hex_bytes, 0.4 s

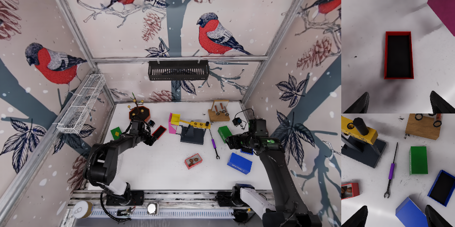R 330 684 373, -15 82 55, 97 0 26, 76. L -153 835 488, 39 77 51, 80 0 -60, 79. Camera 899, -2 77 64, 100 2 0

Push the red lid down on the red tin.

80080080080080080026E84C7E99E082385F8121C4
